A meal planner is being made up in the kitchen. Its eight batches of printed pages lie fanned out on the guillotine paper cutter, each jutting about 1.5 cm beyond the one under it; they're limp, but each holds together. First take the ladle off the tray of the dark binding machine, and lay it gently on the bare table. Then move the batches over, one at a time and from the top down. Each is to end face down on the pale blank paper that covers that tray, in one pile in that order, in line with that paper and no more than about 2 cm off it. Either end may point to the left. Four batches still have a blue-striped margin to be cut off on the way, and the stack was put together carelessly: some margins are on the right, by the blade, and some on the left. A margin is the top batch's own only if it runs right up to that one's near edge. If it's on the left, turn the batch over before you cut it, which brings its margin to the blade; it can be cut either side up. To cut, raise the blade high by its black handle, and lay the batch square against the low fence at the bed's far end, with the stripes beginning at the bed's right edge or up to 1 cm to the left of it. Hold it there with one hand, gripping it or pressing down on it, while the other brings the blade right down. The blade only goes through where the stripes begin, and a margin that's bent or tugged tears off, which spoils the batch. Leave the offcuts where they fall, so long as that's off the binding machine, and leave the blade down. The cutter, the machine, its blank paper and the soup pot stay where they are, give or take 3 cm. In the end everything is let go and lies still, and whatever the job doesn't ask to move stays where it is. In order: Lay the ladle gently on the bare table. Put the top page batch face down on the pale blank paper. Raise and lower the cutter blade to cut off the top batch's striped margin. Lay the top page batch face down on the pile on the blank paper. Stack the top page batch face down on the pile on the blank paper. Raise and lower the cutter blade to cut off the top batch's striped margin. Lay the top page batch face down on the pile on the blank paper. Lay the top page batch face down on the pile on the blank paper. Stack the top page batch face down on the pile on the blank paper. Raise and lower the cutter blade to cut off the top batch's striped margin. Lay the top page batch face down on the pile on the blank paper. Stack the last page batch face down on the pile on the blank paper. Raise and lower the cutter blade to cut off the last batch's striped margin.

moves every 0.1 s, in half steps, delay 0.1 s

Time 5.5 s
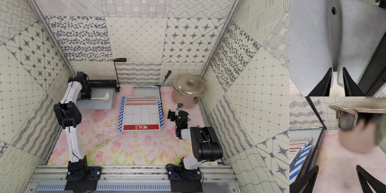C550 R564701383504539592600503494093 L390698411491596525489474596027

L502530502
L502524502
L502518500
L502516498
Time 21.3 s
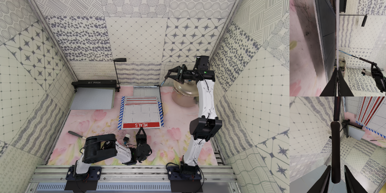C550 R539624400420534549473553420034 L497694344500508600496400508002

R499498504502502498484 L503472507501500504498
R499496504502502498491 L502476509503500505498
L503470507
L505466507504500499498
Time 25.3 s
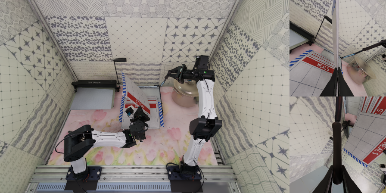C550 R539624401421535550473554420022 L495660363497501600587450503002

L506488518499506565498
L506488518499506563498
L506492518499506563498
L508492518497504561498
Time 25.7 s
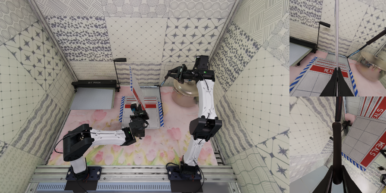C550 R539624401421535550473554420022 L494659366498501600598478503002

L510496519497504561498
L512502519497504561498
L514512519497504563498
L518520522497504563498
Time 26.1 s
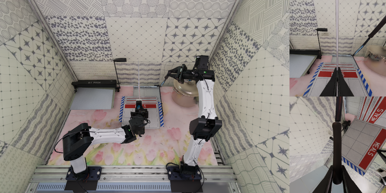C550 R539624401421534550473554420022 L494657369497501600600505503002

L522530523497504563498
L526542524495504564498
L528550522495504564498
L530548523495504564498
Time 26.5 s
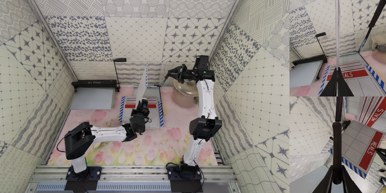C550 R539624401420534550473554420022 L496659372497501600594533502002

L528548522495504562498
L528548522496504560498
L525548519496504560498
L525548519496504560498
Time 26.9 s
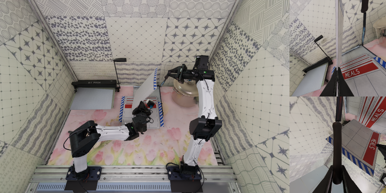C550 R539624401420534550473554420022 L498663375497502600580560501002

L521546517498506559498
L521546517498506559498
L519546514498504557498
L520546512496504556498
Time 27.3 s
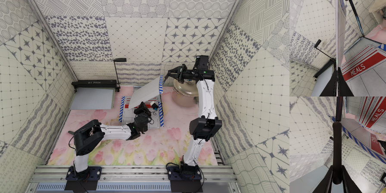C550 R539624401420534550473555420022 L500668376498503600559581498002

L520548512496504556498
L518546514497504554498
L518552514496504556498
L518556514496506556498
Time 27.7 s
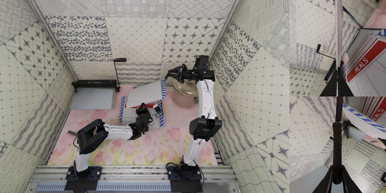C550 R539624401420534550473555420022 L501673378498505600534594496002

L519566516496506556498
L521574519495506554498
L523584527490506539498
L524592534487508524498
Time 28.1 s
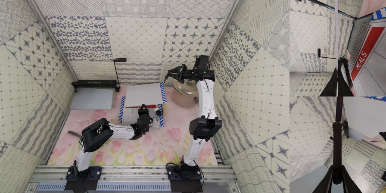C550 R539624401420534550473555420022 L501681381496507600508599493002

L522588539479508512498
L520588543470510506498
L519570528475508503498
L514568530472506498498
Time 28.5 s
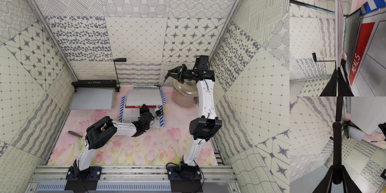C550 R539624401420534550473555420022 L503688387497515599502599485002

L510570529469504500498
L509570526469502500498
L503566525472500498498
L502568519476500499498
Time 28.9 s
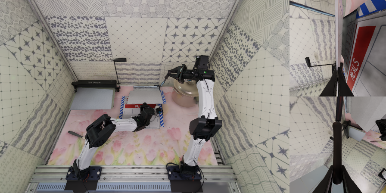C550 R539624401420534550473555421022 L504690392499526597503597474002

L503566515478500499498
L503562515482500500498
L503556515484500501498
L503552515486500499498
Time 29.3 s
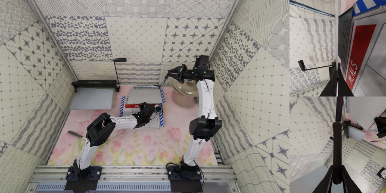C550 R539624401420534550473555421022 L504693395499533594502594467002

L503550515486500499498
L503548513488500498498
L504546509490498498498
L505544503492498498498
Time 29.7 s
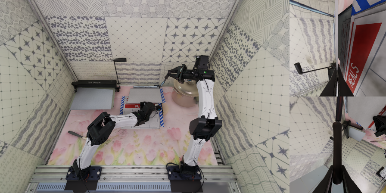C550 R539624401420534550473555421022 L504694397500536593501593464002

L504544501494498499498
L504542501495498497498
L504540501495498497498
L504540501495498497498
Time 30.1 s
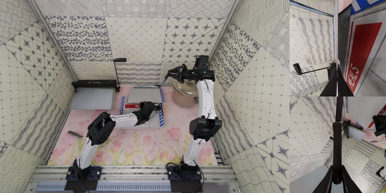C550 R539624401420534550473555421022 L504695397500537593501593463002

L504536501
L502520500
hold
L502494500
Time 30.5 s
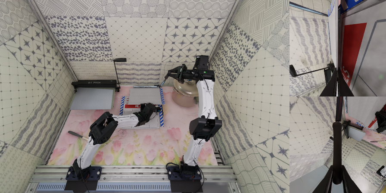C550 R539624401420534550473555421022 L504700397499539592502592461002

L500496500
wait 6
L498498500
R501516478505496497500
R501530457511492494500 L496498499
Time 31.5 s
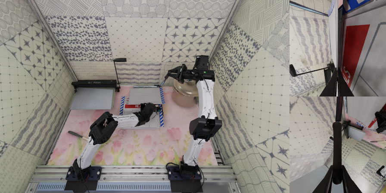C550 R539624401420533550474555421022 L504700397499539592503592461002

R501550435519488490500
R500560424522488484500
R500556433520488484500
R500560433520488484500
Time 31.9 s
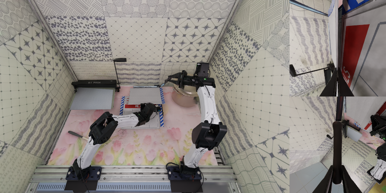C550 R539631391418531548480564426022 L504700397499539592503592461002

R500566431522488484500 L498496500
R499572426524488483500 L498496500
R501576429525490481500 L498496500
R500578433525490479500 L498494502
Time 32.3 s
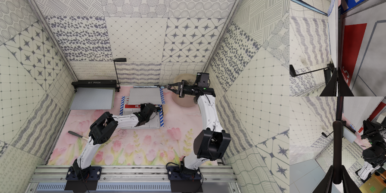C550 R539639382417530547488573433022 L504701397499539592502592461002

R499580434525490479500 L500494502
R501584437525490479500 L500492502
R501586439525490479500 L500492502
R500586441525490479500 L500492502
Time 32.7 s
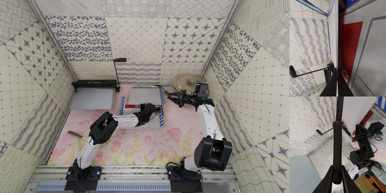C550 R539650373416529547496581442022 L504701397499540592500592460002

R500592443525492477500 L502492502
R501594445527492477500 L502492502
R500594449527492477500 L502492502
R502594453527494477500 L500494502
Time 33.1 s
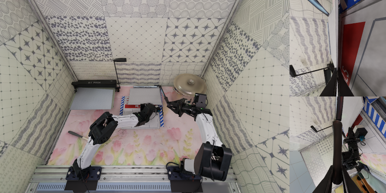C550 R539662365417530547505588453022 L504700397499539592502592461002

R501596455527494477500 L502496500
R500596459527496477500
R502598464527496477500
R501600465527498477500
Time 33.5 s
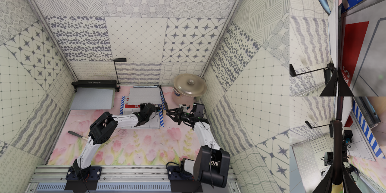C550 R539675359417530548513593465022 L504700397499539592503592461002

R502598470527498477500
R502600472527498479500
R503602476527498479500
R502594480525500481500
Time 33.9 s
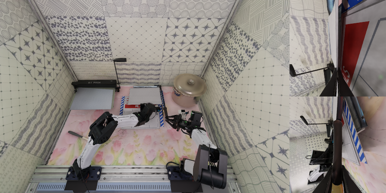C550 R539689355419529550520595478022 L504700397499539592503592461002

R503588484525500481500
R502580488522502482500
R504574491520502484500
R503550495515502487500
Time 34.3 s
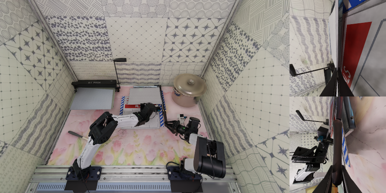C550 R539700353419527552524596488022 L504700398499539592503592461002

R503542496513504488500
R503538496511504488500
R503540496513504488500
R505536497511504488500
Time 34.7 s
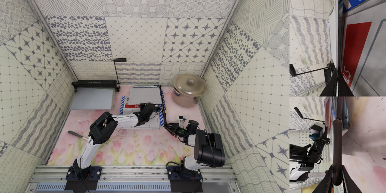C550 R539705352419526553526596492022 L504700397499539592503592461002

R504532499511504488500
R504528499508504489500
R504530499508504489500
R504530499510504490500
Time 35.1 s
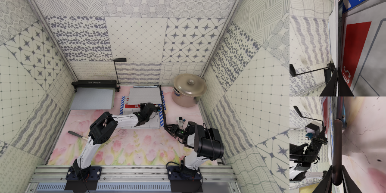C550 R539708352419525554526596495022 L504700397499539592503592461002

R504528499508504489500
R504520499506506489500
R504514499506506491500
R504512499504506491500
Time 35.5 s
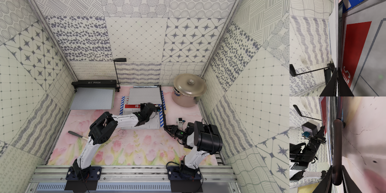C550 R539710352419524554527596497022 L504700397499539592503592461002

R504512499504506491500
R504512499504506491500
R504512499504506491500
R504512499502504490500
